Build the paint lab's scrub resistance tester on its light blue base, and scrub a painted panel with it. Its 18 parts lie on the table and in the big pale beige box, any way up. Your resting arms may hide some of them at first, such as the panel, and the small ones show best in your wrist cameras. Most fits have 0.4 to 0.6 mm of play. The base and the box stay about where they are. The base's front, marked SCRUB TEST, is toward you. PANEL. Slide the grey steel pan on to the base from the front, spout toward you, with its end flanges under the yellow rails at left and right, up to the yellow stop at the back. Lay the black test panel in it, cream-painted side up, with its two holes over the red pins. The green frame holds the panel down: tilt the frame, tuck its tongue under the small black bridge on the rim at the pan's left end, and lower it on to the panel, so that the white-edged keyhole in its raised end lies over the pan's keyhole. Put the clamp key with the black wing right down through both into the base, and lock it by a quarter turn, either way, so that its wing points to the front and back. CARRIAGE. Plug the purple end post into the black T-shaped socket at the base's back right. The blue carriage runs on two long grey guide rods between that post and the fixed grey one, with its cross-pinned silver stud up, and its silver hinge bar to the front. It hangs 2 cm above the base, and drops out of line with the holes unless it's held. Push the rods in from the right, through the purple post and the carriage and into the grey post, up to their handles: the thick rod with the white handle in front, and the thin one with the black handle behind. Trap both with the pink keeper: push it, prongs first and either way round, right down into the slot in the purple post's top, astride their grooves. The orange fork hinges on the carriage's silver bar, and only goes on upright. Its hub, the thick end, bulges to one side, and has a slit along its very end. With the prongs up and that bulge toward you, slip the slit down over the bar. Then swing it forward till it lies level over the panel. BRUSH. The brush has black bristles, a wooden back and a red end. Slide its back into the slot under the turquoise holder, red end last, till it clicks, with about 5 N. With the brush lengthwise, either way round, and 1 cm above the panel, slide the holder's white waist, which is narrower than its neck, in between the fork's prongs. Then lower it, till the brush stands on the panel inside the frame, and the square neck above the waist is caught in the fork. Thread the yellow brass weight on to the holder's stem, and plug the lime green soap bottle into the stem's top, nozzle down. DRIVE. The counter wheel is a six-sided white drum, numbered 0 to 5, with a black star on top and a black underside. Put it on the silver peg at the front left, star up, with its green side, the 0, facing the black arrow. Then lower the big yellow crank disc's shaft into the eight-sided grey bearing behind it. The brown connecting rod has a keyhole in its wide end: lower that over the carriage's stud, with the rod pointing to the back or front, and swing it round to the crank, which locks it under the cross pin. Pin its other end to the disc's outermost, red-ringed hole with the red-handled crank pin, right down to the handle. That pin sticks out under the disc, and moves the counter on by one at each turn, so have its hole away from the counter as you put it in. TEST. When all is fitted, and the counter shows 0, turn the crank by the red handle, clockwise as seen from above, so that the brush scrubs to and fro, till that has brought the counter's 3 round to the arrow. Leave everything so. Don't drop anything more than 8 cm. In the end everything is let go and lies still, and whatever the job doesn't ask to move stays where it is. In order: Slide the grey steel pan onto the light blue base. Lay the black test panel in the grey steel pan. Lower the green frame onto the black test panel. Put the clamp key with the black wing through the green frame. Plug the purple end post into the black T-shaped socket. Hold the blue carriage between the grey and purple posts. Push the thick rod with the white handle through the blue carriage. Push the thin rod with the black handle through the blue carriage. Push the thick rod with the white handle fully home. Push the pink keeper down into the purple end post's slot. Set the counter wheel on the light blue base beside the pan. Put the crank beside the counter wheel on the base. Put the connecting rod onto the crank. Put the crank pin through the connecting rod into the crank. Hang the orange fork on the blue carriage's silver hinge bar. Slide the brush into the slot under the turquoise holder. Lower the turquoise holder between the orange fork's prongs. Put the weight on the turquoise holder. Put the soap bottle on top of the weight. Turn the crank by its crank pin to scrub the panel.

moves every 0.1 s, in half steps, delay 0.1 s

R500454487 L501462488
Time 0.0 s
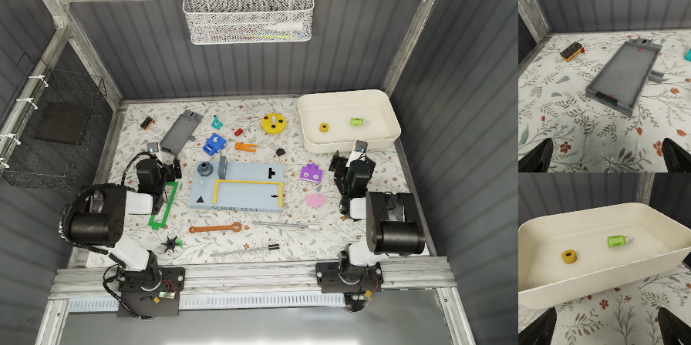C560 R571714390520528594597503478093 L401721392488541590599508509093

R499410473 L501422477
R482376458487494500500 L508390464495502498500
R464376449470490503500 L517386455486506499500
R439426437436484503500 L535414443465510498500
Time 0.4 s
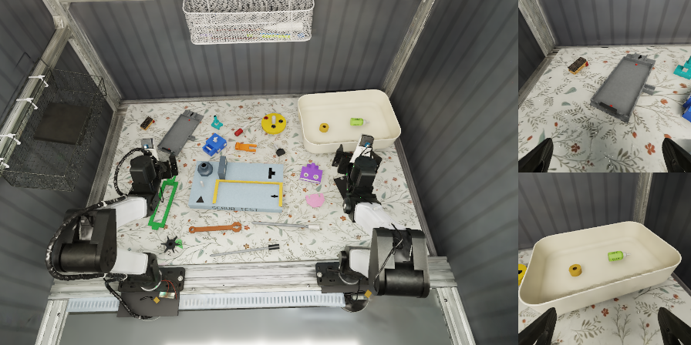C560 R570695387520522595598504479093 L401707389489537592599507509093

R419484421409480503500 L547446427444514498500
R414522407391478504500 L558470413428518497500
R418524394388480503500 L558478401422518498500
R424510387392482501500 L560480391419520498500
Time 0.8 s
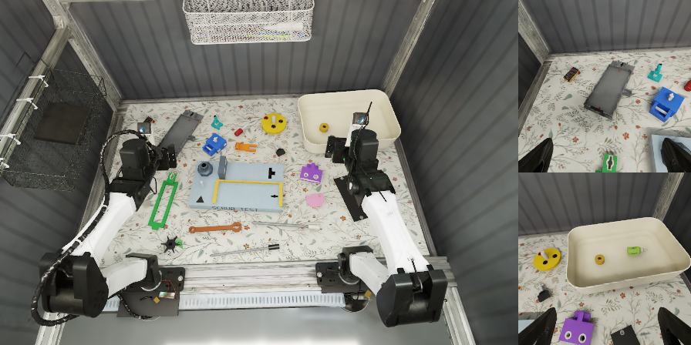C560 R556679381506549587600502492093 L409688383497549587600507500093

R426500383395482499500 L559478385421520497500
R457512403421490497500 L558474383421518497500
R487522421446498497500 L557476381419518498500
R508530439467504497500 L535496404436512500500
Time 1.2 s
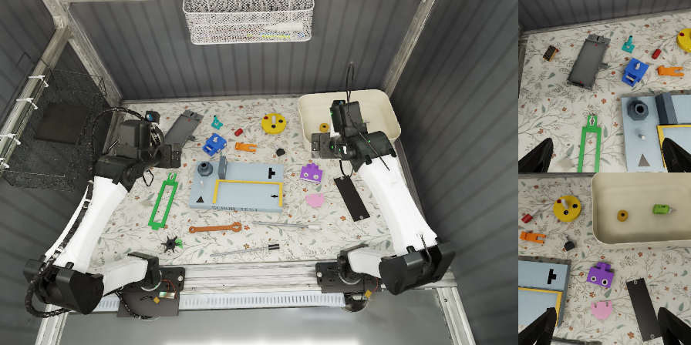C560 R544676372498579561600500503093 L420676373508572569599503485093

R507514462481504499500 L510514425455504501500
R503502480492502502500 L493528445470498503500
R501496488 L492520464480498501500
R501494493 L495510478488498499500
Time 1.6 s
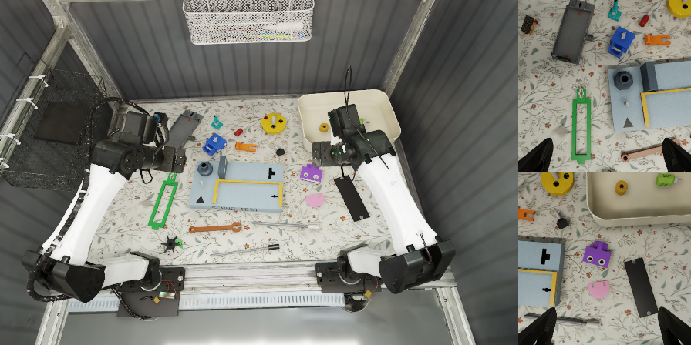C560 R545680366500585552600499502093 L424676365510584554598501481093

R499492498 L497504486491498500500
R500492500 L499502489
R499494503 L500498496
R501496502 L500496500
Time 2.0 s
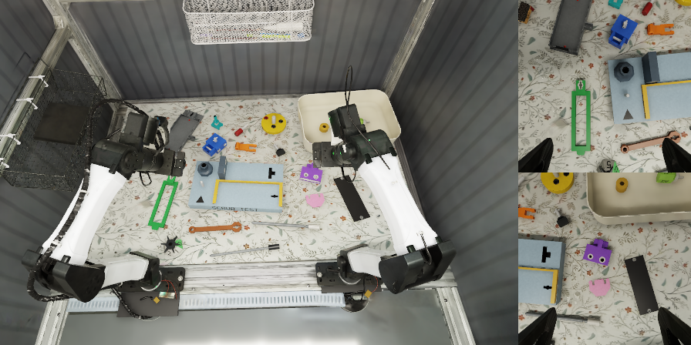C560 R545679365499586551600500502093 L424677363510586550598500481093

L500494504
L500496504
L502498504
hold
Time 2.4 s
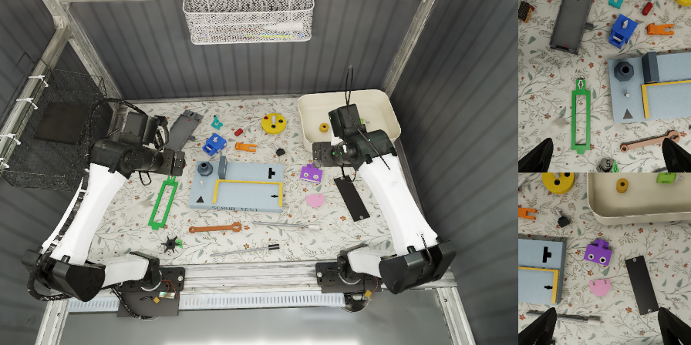C560 R545679365499586551600500502093 L424677363509586550598500482093

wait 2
L497506529502504499500
L495514555500506500500
L498520581503510501489
L500520593504514500489
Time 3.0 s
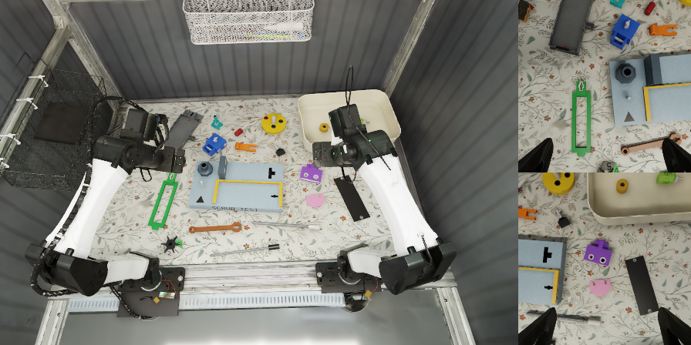C560 R545679365499586552600500502093 L423679367509587548598499482090

L505510572509516500494
L503506573511516499488
L505508577511516499488
L502506563509514500493
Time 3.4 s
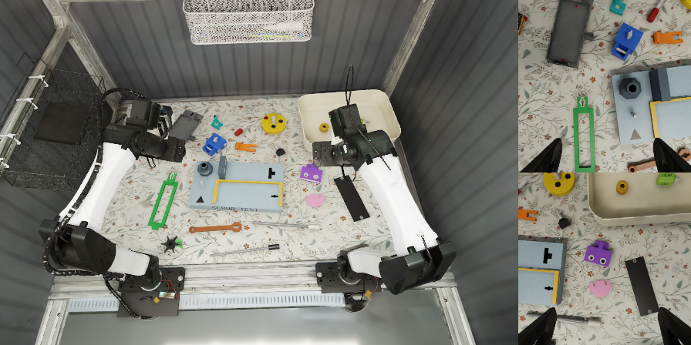C560 R545679365499585552600500502093 L423683378511587547597499478074

L501514565509514500486
L501516565509514500486
L499520580509514500479
L498530585507514501486
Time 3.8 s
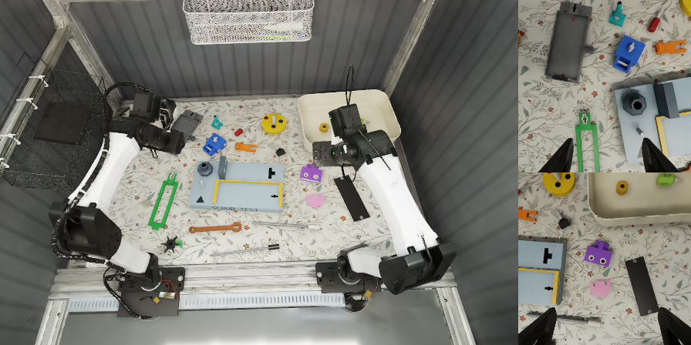C560 R545679365499585552600500502093 L422687388514587548596500473054

L499534582507514501480
L498534581507514501487
L500532584509516500481
L500530589511516499487
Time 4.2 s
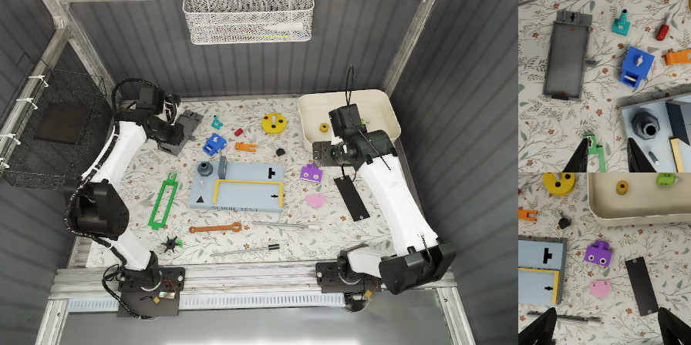C560 R545679365499585552600500502093 L422695401515587547595500469026

L499538587511516499493
L497544583509514500500
L496548582506514499500
L496536565506512499500
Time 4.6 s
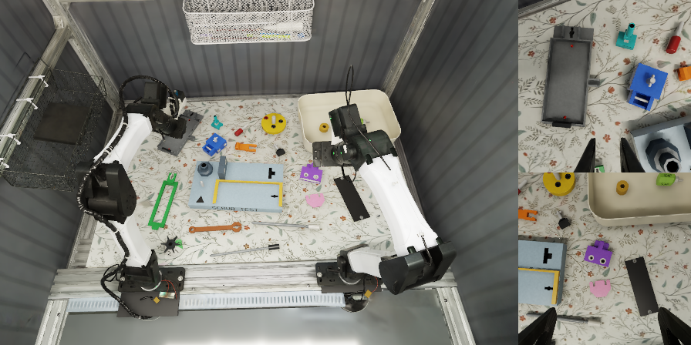C560 R545679365499585552600500502093 L421703413518587547593500464019

L497538563506512499500
L495542559504510500500
L495548564504510500500
L494550557502508499500
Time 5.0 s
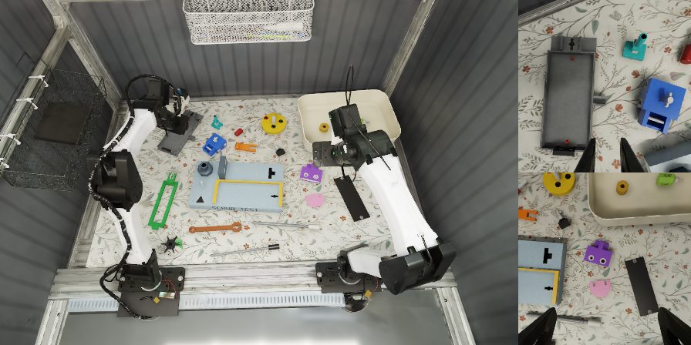C560 R545679365499585552600500502093 L421709421519586547592500462019

L493544547500508500500
L496530539502508499500
L496524531504506498500
L497522524502506499500
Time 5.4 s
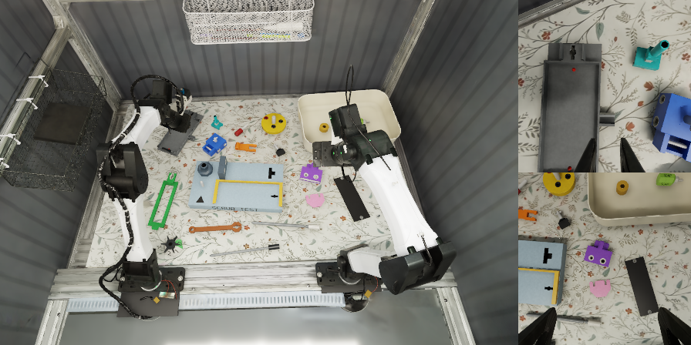C560 R545679365499585552600500502093 L420716429520586546592500460019

L496522522
L497518520
L495518516
L495518516
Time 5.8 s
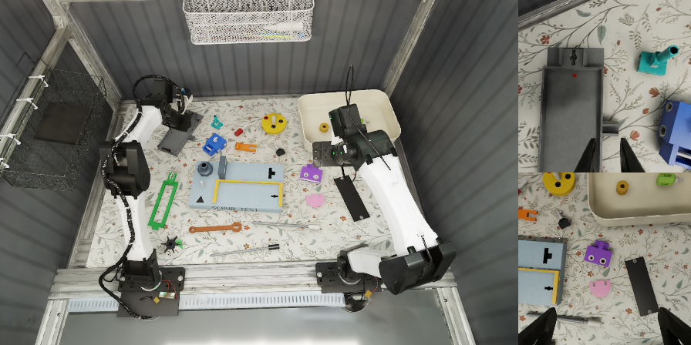C560 R545679365499585552600500502093 L420718431520586546591500460019

L496520518
L496520514
L497516511
L497510506
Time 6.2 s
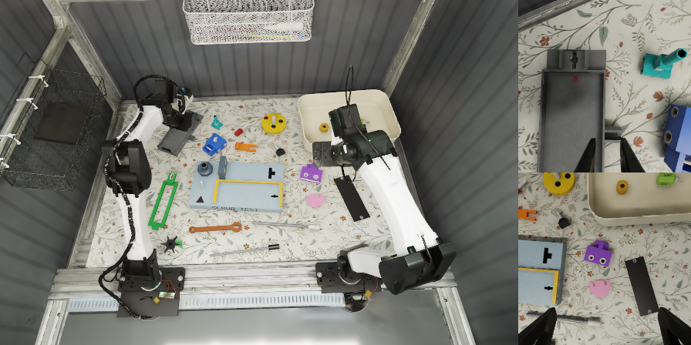C560 R545679365499585552600500502093 L420719433520587546591500459019

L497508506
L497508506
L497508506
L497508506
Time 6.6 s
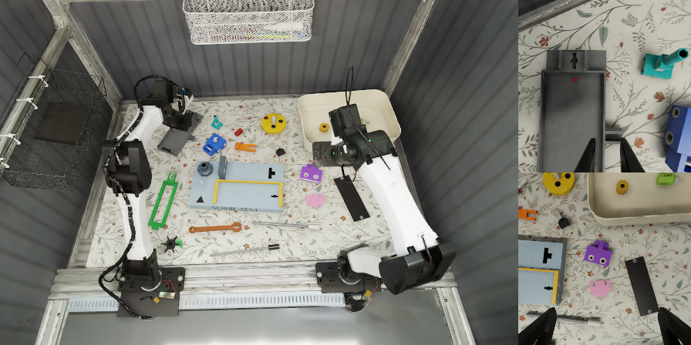C560 R545679365499585552600500502093 L420720433521586546591500459019

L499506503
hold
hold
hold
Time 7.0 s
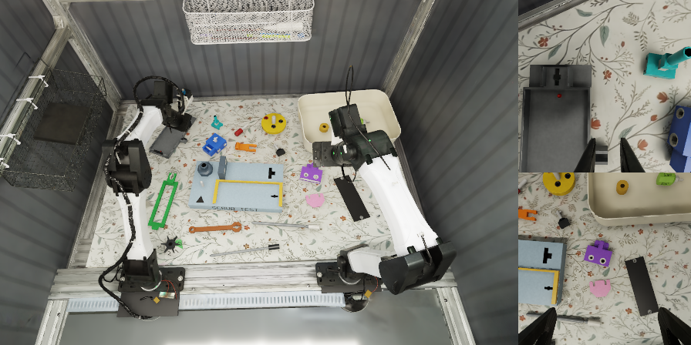C560 R545679365499585552600500502093 L419721434521586546591500458019

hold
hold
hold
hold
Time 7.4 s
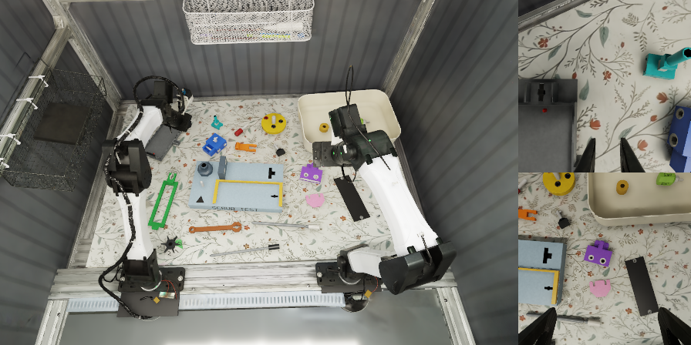C560 R545679365499585552600500502093 L419721434522586546591500458019

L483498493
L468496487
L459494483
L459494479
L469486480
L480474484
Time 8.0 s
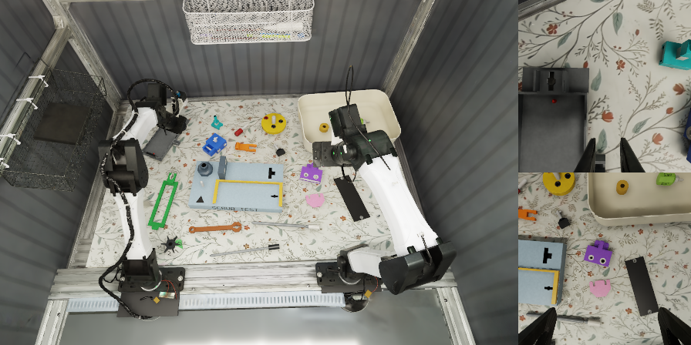C560 R545679365499585552600500502093 L413724432521587544591499459019

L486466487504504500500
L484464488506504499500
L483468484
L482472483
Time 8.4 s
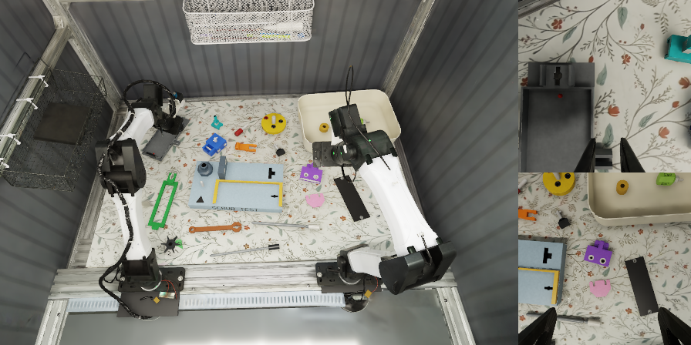C560 R545679365499585552600500502093 L411723431522587544591499458019

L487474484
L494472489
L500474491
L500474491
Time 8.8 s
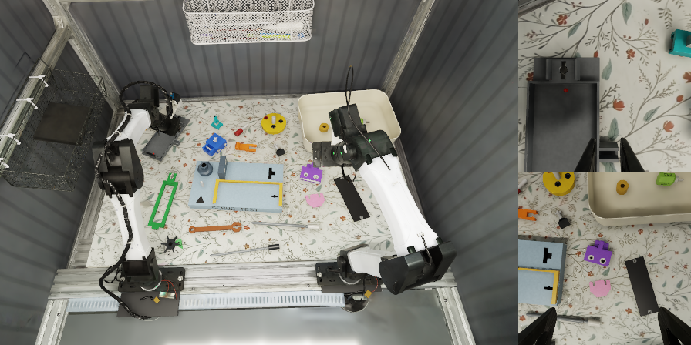C560 R545679365499585552600500502093 L409723431522587544591499458019

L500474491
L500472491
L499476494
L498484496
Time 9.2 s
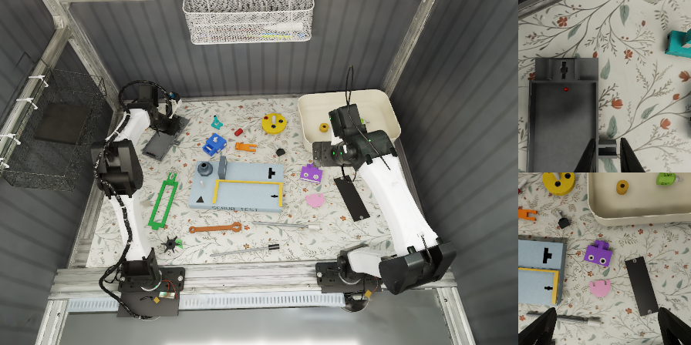C560 R545679365499585552600500502093 L409721430522586545590499457019

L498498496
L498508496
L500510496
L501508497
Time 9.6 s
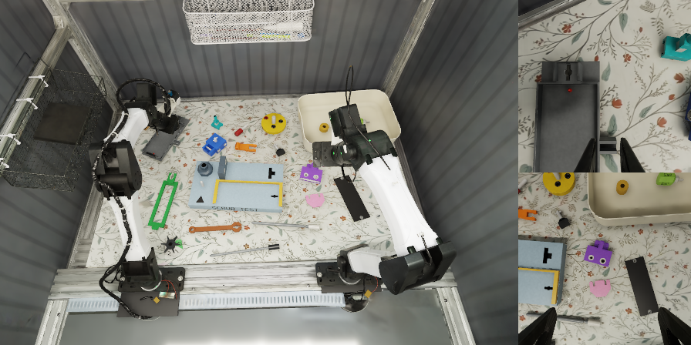C560 R545679365499585552600500502093 L409719430522586547590500457019

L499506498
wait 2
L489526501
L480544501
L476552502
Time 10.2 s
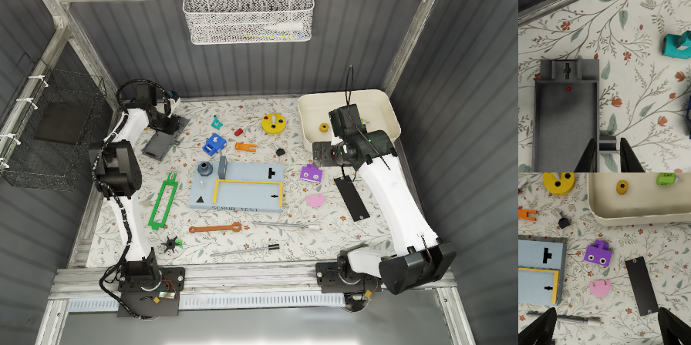C560 R545679365499585552600500502093 L408720429522586546590500457019

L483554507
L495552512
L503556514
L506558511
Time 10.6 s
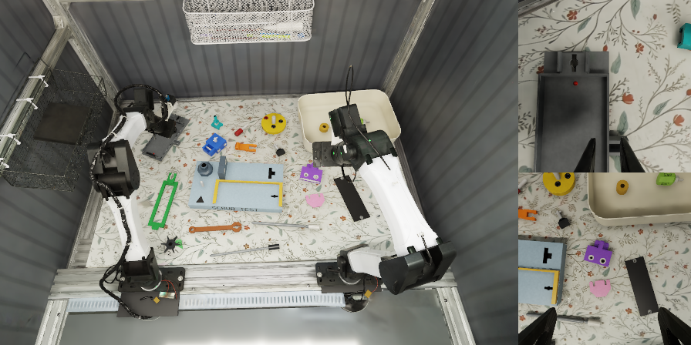C560 R545679365499585552600500502093 L405724430522585547591500458019

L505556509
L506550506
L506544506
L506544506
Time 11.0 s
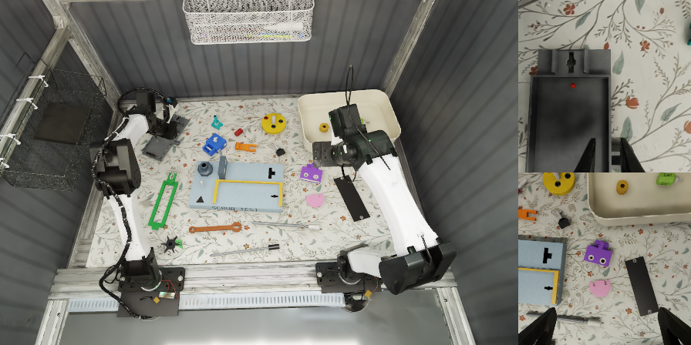C560 R545679365499585552600500502093 L405728430522585547591500458019

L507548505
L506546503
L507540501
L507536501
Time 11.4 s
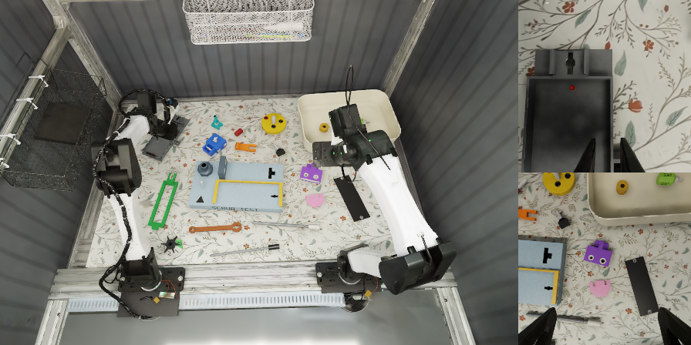C560 R545679365499585552600500502093 L405730431522585548591501458019

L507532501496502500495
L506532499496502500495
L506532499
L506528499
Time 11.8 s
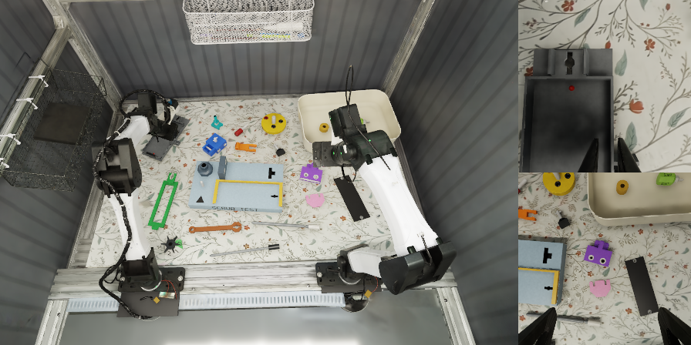C560 R545679365499585552600500502093 L405732431522585547591500458014

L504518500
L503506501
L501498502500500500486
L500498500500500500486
